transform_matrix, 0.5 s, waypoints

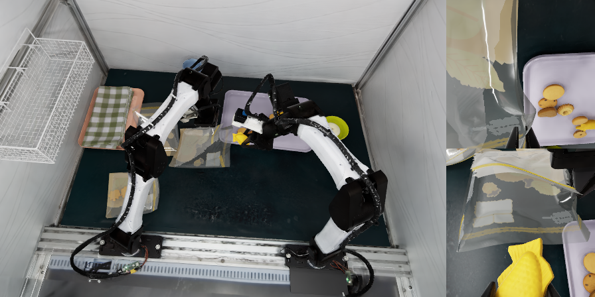R 315 -49 206, 3 65 -76, 99 -12 -5, 36. L 405 62 141, 0 -27 -96, 99 -12 4, 5. Camera -117 14 961, 47 1 -88, 6 -100 2
right matrix: 0.123 0.992 0.035 0.315 0.753 -0.116 0.648 -0.049 0.647 -0.054 -0.761 0.206; gripper: 0.036
left matrix: 0.122 0.993 0.003 0.405 0.957 -0.116 -0.267 0.062 -0.265 0.036 -0.964 0.141; gripper: 0.005

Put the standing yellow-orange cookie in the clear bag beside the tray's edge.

right matrix: 0.103 0.995 0.012 0.302 0.744 -0.085 0.663 -0.048 0.660 -0.059 -0.749 0.216; gripper: 0.034
left matrix: 0.124 0.992 0.004 0.405 0.956 -0.119 -0.267 0.062 -0.264 0.037 -0.964 0.141; gripper: 0.000
